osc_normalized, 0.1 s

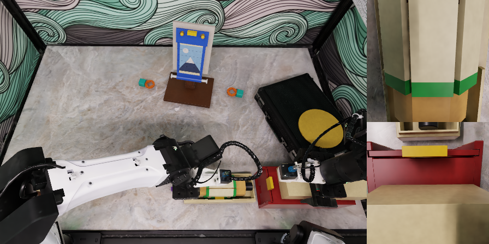R 152 -317 117, 2 25 -97, 100 -1 2, 93. L 158 -35 46, 1 -21 -98, -100 -1 -1, 35. Camera 11 -5 708, 47 -1 -88, 0 -100 1

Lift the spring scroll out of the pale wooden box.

[0.000, 0.000, 0.000, 0.000, 0.000, 0.000, -1.00, 0.000, 0.000, 0.000, 0.000, 0.000, 0.000, 1.00]
